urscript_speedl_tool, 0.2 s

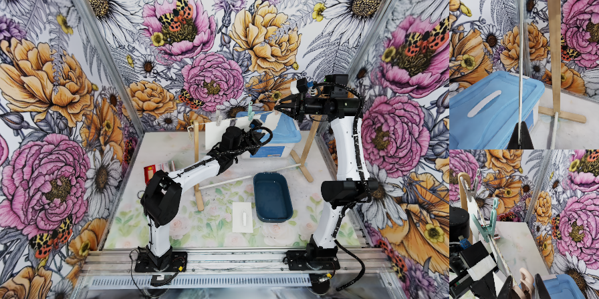R 195 420 570, -94 19 29, 23 -27 93, 20. L 161 576 574, 80 9 59, 58 12 -80, 1. Camera 882, 0 76 65, 100 0 0

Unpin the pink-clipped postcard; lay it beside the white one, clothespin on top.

speedl(in_tool([0.002, 0.012, 0.008, -0.26, 0.02, 0.06]), a=5) # right
rq_move(231) # right
speedl(in_tool([-0.057, 0.007, 0.006, 0.02, 0.02, 0.00]), a=5) # left
rq_move(255) # left
